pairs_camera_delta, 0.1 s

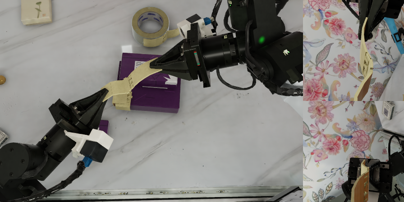R 10 -64 581, -94 16 29, 32 66 68, 1. L -92 -11 603, 68 -73 6, 55 55 63, 2. Camera 851, 0 -35 -94

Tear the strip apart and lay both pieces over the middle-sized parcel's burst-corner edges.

R: position x=+9 y=+20 z=+28 rotation rx=+6.4 ry=-0.8 rz=-7.1 grip=-1 | L: position x=+7 y=+23 z=+20 rotation rx=+1.2 ry=-14.7 rz=+6.2 grip=-2
